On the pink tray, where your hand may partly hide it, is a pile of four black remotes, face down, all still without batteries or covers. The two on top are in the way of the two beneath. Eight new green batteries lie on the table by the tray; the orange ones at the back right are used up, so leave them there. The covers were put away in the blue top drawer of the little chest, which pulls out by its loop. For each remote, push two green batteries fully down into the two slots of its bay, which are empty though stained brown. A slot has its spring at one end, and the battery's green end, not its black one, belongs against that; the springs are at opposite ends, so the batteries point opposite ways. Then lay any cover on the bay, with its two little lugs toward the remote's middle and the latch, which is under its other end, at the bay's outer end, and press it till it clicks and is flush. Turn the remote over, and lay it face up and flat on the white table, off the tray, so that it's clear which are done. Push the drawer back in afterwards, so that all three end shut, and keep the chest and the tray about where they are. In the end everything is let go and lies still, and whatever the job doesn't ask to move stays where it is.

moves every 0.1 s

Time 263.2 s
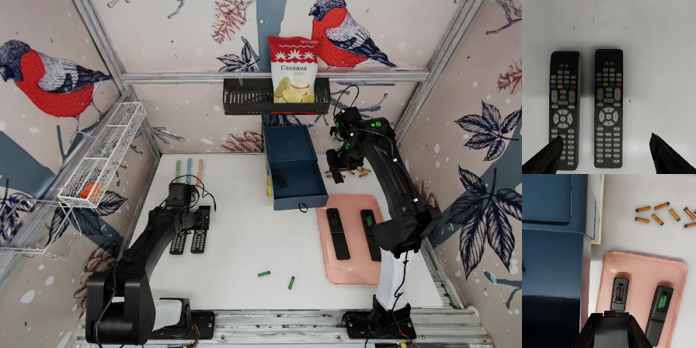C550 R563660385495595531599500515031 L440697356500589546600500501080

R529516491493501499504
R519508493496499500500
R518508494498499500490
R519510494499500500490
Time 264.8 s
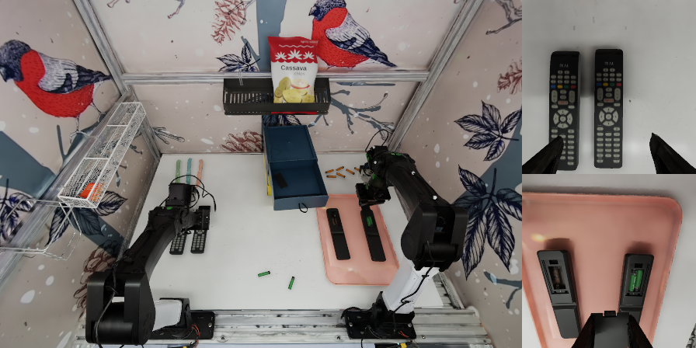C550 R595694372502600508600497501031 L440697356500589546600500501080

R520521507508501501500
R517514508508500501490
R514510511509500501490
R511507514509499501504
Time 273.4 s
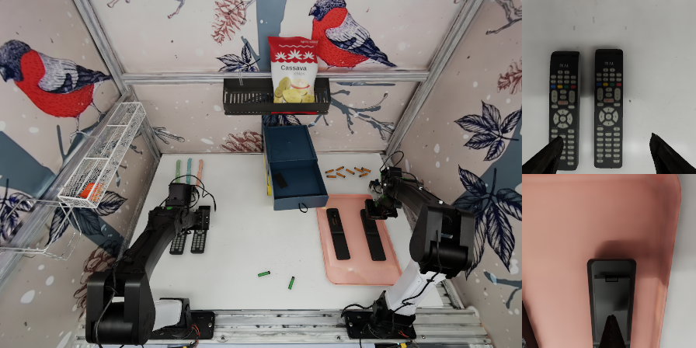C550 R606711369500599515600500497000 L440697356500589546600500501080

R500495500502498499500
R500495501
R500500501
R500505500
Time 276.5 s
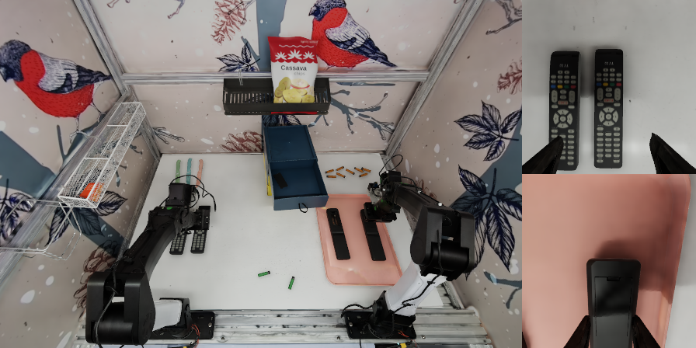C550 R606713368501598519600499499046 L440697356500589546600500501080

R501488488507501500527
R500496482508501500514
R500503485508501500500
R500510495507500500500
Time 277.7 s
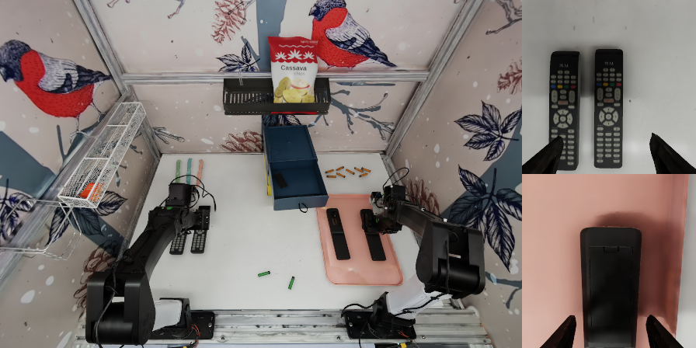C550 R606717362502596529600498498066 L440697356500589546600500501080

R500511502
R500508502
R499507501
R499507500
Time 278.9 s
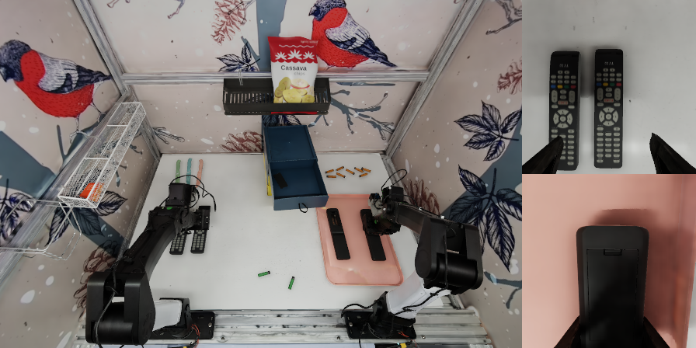C550 R606720362501596529600499498049 L440697356500589546600500501080

R500499501500500500481
R500499500500500500483
R500499500500500500483
R500499500500500500483
R500491500 L504497497500501498510
R500483500 L508494495500501495510
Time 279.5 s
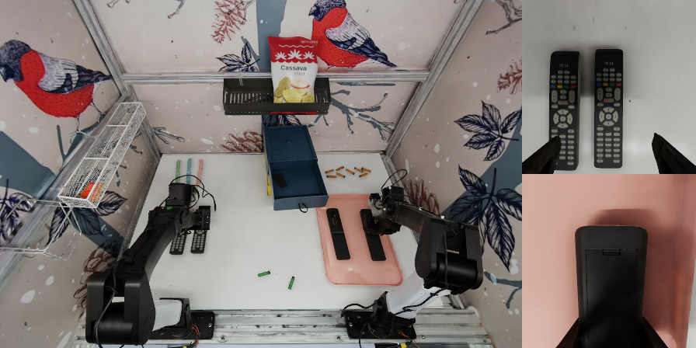C550 R606720362501596528600499498048 L440697356500589546600499501087

R499468500500500502490 L513490491500500491506
R498455501501500503490 L517486487500500488500
R498457502503500503490 L516487489500500489500
R491456496502500506490 L518487487499500488500
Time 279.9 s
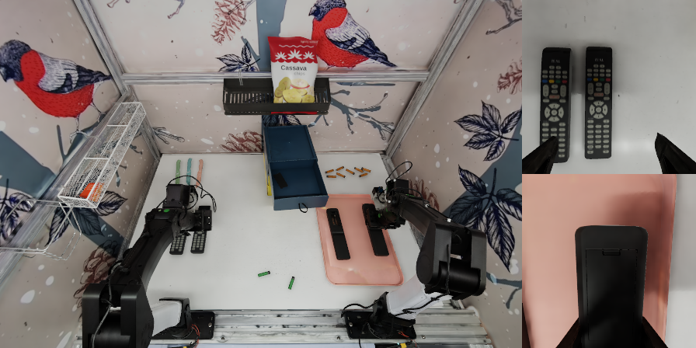C550 R605710363499596529600502498048 L443693353507588547600491501090

R483459489500500510490 L521486486499501486500
R481463488499500510490 L521485487499501487500
R475460488501500513490 L522483487500501486500
R470460486501500516490 L522484487499501486500
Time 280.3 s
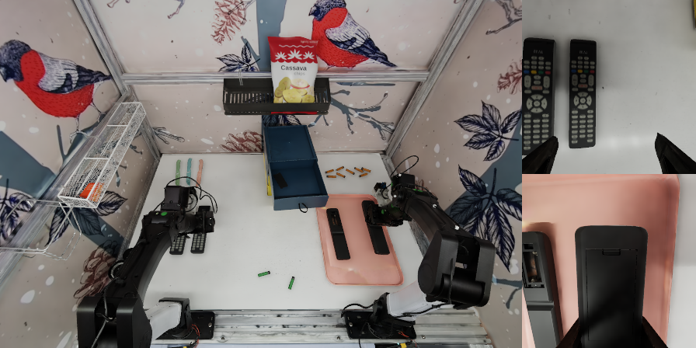C550 R601701361490596528599511499048 L448690350517587546598480501090

R467459484501501518490 L522482487499500485500
R463458484501500519490 L522482487499500485500
R461457484501500520490 L523481487500501485500
R459457484500500520490 L523480487500501485500
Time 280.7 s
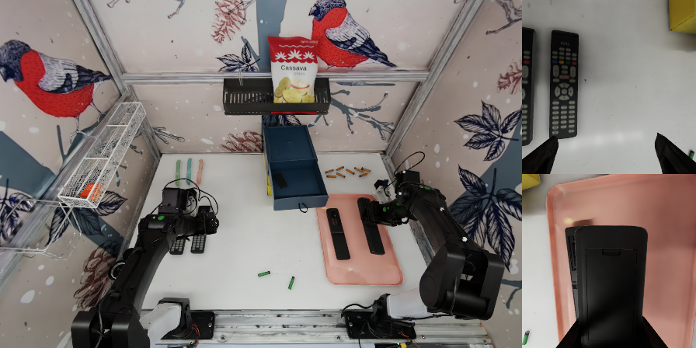C550 R592691357474592528596527498048 L453686346527584546595468502090

R460457483501500521490 L524479486500501485500
R460456481501500522490 L524480486499501484500
R462457480501500521490 L523481486499501485500
R463456478502499522490 L523480486499501484500
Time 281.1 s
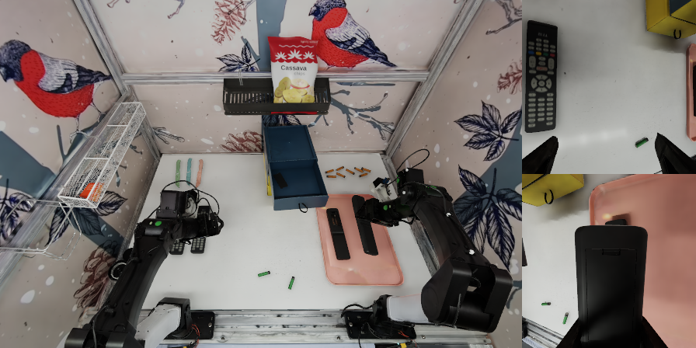C550 R583681352458586528590544498048 L458682342538580546590456501090

R464455477503498523490 L524479485499501483500
R469459478503498522490 L522481486499501485500
R471458475505498523490 L523481484499501484500
R472456472506498524490 L525482483498501483500
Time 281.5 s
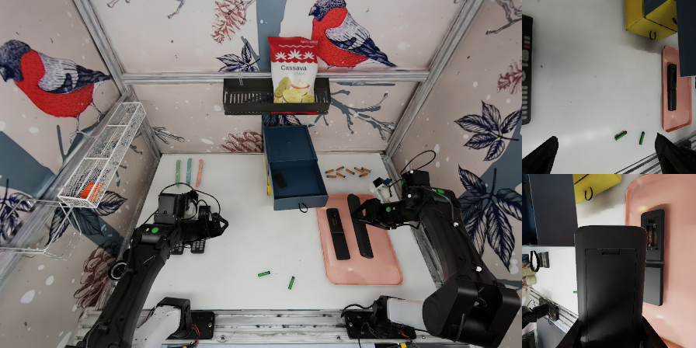C550 R575672346442576530580560500048 L464676339548574547583445501090

R477461474506499521490 L522485485498501485500
R477463470505498522490 L522487484497501485500
R476465468504497524490 L523487483496501484500
R479470471503497522490 L520489486497501486500
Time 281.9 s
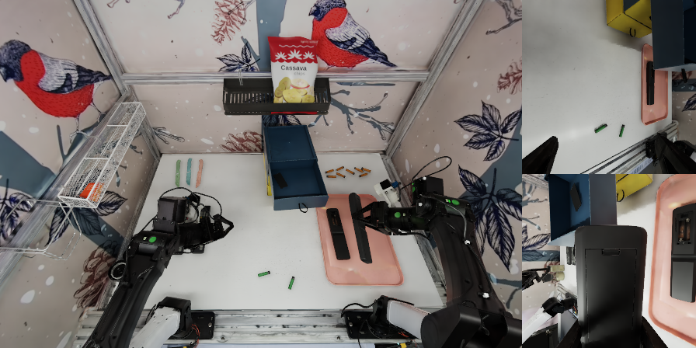C550 R570662340430563534568573503048 L470671334558567546575434501090

R476467470505496523490 L522485486498501484500
R473464468506495525490 L523483486499501483500
R477469473505496521490 L520486488499501485500
R474471478504496521490 L521483488500501484500
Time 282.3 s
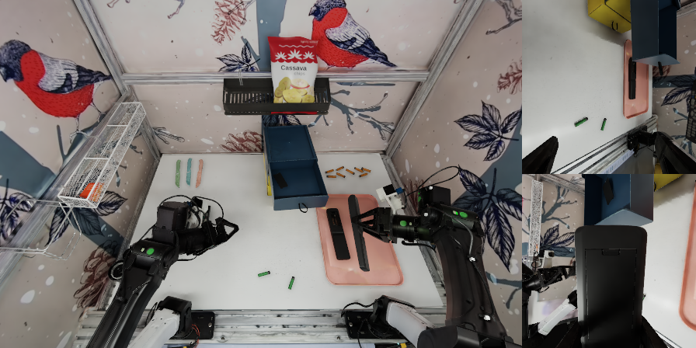C550 R565655332420549535554584508048 L475667329566559546566425501090

R471474483503496521490 L523481487499501482500
R467477487501497522490 L528479484499501480500
R466476491501497521490 L528476484499501479500
R466477499500498520490 L528474485500500479500
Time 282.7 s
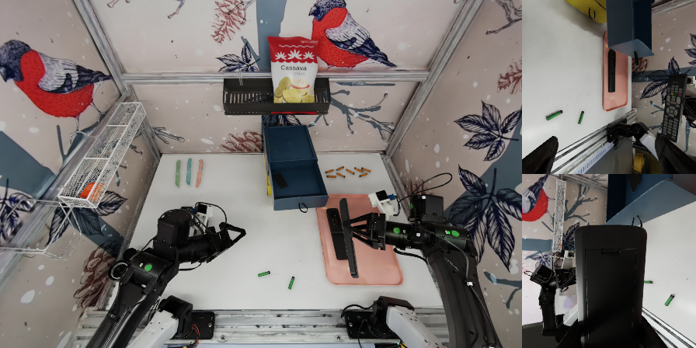C550 R556652328412535533540591508048 L483662323577547544552415499090

R467479507499499518490 L526472488500498479500
R467481512498499517490 L526473489499497479500
R468480515499501515490 L524472491499496479500
R467481519499503515490 L523471493500495478500
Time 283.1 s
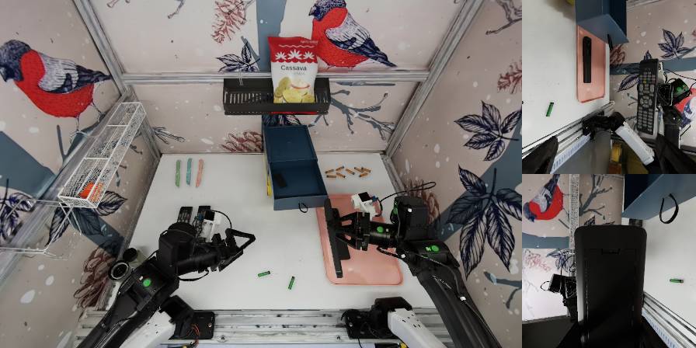C550 R544652328407524526526597502048 L491656316585533540536407500090

R465481521500504515490 L523470495500494478500
R464480521501504515490 L522472499501494478500
R466478521503505514490 L520473504501493479500
R473476518505506513490 L515476508502493481500
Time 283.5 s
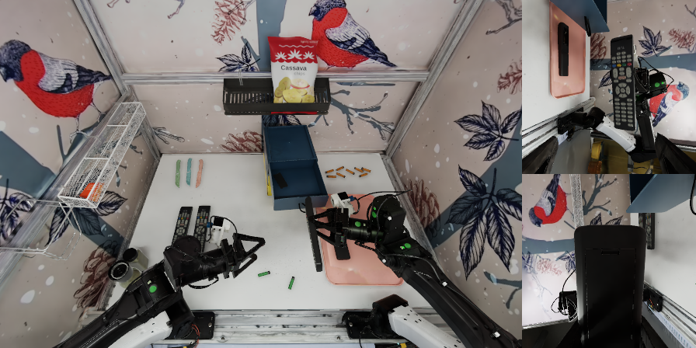C550 R532654331404518522517598492048 L499652312590519540520402501090

R479475514507506512490 L513479510502494484500
R483474511509506512490 L512483511502495487500
R485476508508505511490 L511487510502497489500
R487479507508505509490 L509488507502498490500
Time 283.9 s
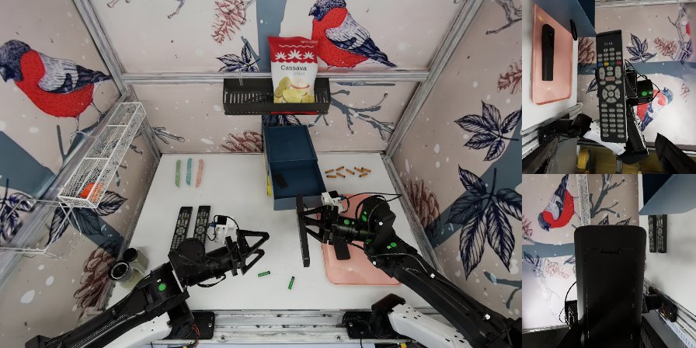C550 R525653333404512524510599491048 L502649315590510543510401502090

R490480506508504508490 L507489505502499491500
R491480505508504508490 L507489503502499492500
R492482505507503508490 L507491503502499493500
R492482504507503507490 L507492503502499493500
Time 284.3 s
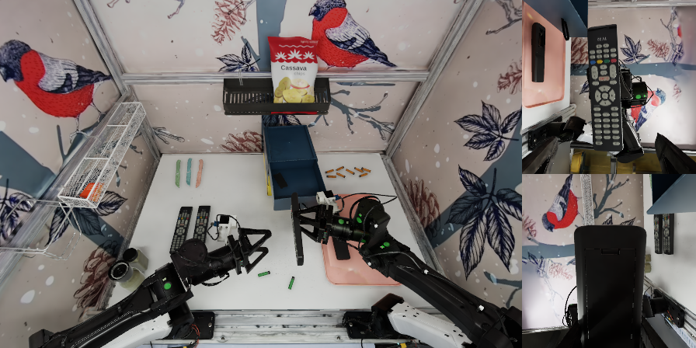C550 R522652334404509525507599491048 L504648315590505544505400502090

R493482503507503507490 L506494504502499494500
R496481502508503507490 L504494503502499495500
R499481502508503506490 L502493501502500495500
R500482502507503506490 L501494500501500496500
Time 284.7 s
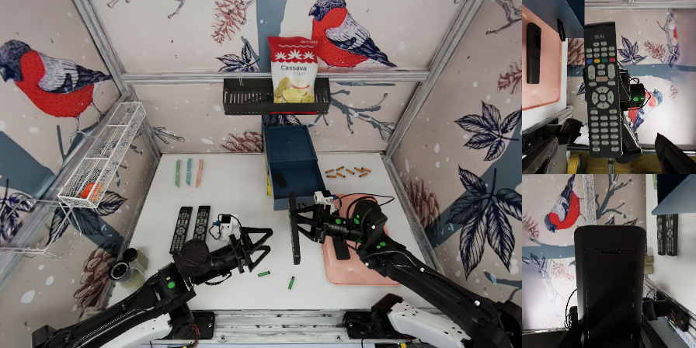C550 R521652334404508526506599492048 L505648316590503544503400501090

R500483501507502505490 L501495500501500497500
R500484501507502505490 L501496500
R500484501507502505490 L501497500
R501486500506502504490
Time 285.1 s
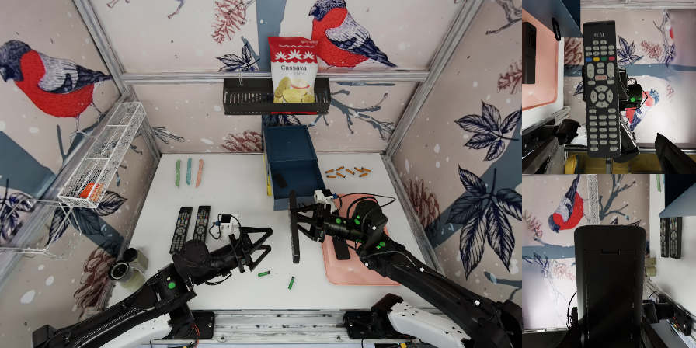C550 R520650335404505527504600494048 L505646316590501544500400501090

R501489500505501503490
R501492500503501502490
R501494499
R501497499
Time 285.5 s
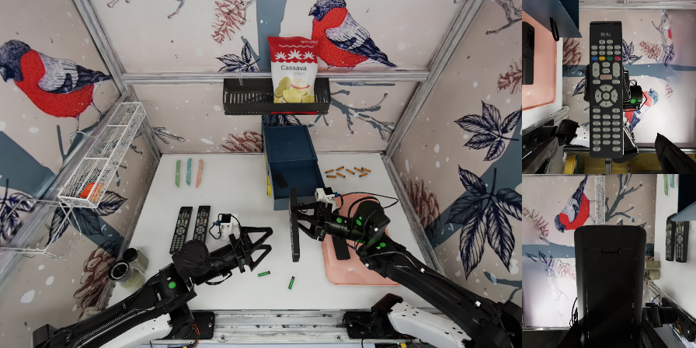C550 R520648335404502528501600497048 L505646316590500544500400500090

hold
hold
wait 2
L504501502
L508501504
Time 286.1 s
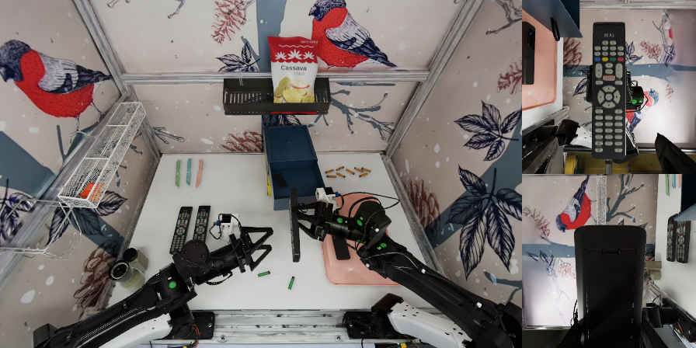C550 R521647335404501528501600498048 L506647316590501544501400501090

L516499508
L522495511
L524489513502500497500
L521481512503499495500
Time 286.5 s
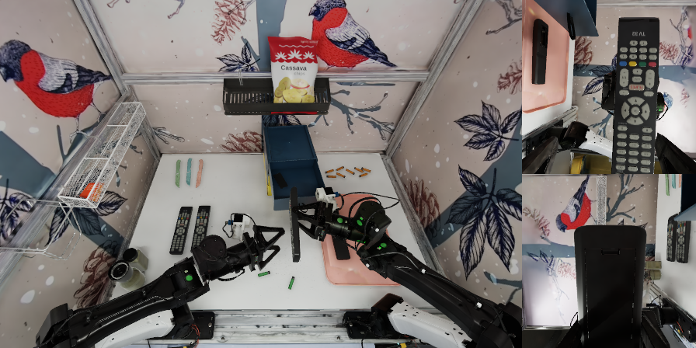C550 R521647335404501528501600498048 L513654320590509543507400505090

L514472509505499493500
L511469507505499492500
L510471507505499493500
L510477506504500494500
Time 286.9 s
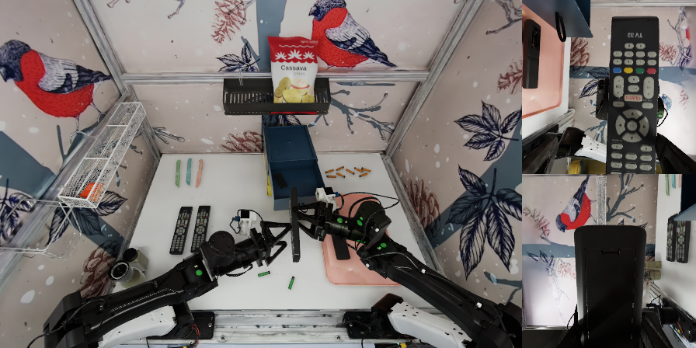C550 R521648335404502528501600498048 L517652322589506544505400504090

L507480504503500495500
L507481504503500496500
L508482504503500496500
L509482504503500496500
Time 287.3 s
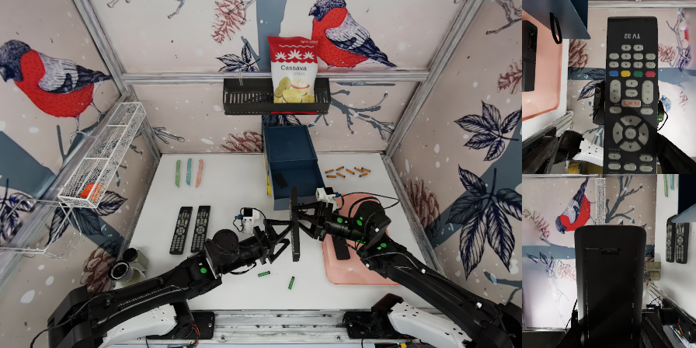C550 R521648335404502529501600497048 L520652324589505544504400503090

L509482504503500496500
L507481503503500496500
L504481503503500496500
L502481502503500496500
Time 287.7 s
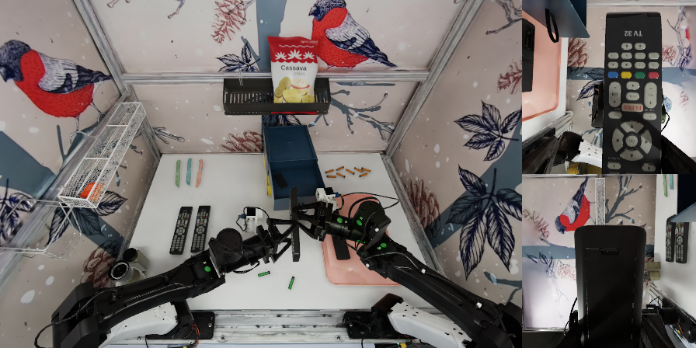C550 R521648335404502529501600497048 L521652324590505544504400503090

L501481502503500496500
L501482502502500496500
L501482502502500496500
L501485501502500497500
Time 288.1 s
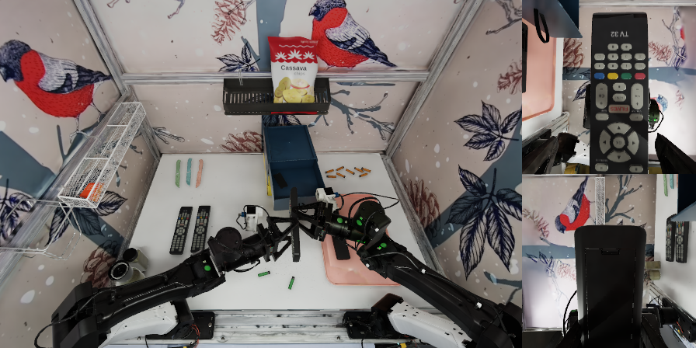C550 R521648335404502528501600497048 L522648324590502544502400502090

L500492501
hold
hold
hold
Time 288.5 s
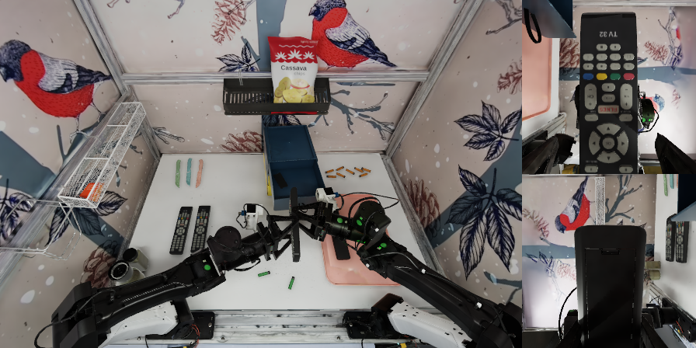C550 R521648335404502528501600497048 L522647324590501544501400501090

L500500500500500500460
L500500500500500500460
L500500500500500500460
L500500500500500500480
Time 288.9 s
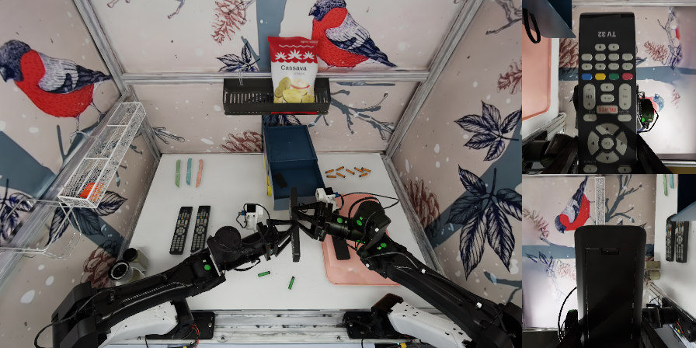C550 R521648335404502528501600497048 L522647324590501544500400501048

L500501500500500501483
L500501500500500501483
L500501500500500501483
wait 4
R500499500501500500528
R500499500501500500528
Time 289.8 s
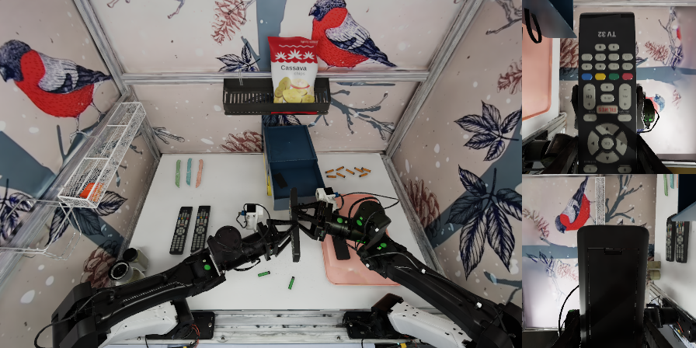C550 R521648335404502528501600497064 L522648324590502544502400502048

R500500500501500500521
L500495500
L500493500502500497490
L500493500502500497490
R508502498500500498500 L500493500502500497490
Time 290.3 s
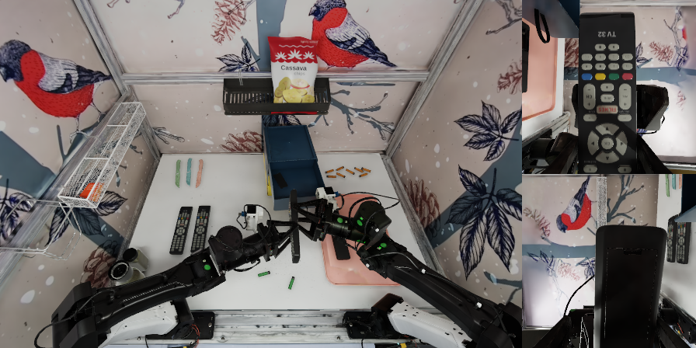C550 R521647335404501528501600498074 L522649324590504544503400502048

R516502496 L500493500502500497490
R525505494499500494500 L500495500
R530510493499501492500 L500497500
R532519494497500488500 L489500500500500502490
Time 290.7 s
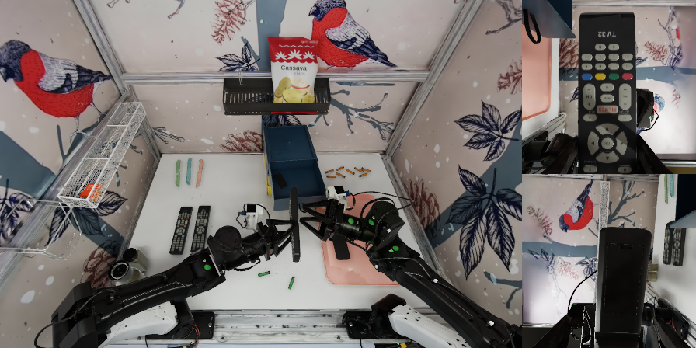C550 R527645334405502530503600502074 L522647324590501544501400501048

R532524495496499485500 L479502500500500505490
R527528499496498484492 L465505500499500510490
R520529499496498483492 L458510498499501514490
R514529498496497485495 L461518496497502516490
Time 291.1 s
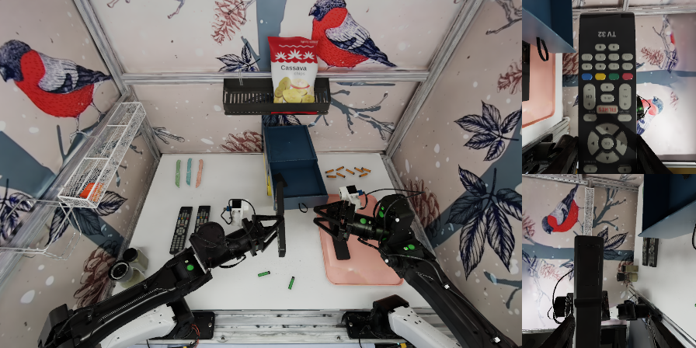C550 R537651336407516532518598504067 L510644326588503548505400497048

R515532501496498484500 L466531498496503521490
R518533504497499483500 L470540500495504525490
R515527502497499486500 L479537499495504521490
R516527501497499486500 L480540499495505522490
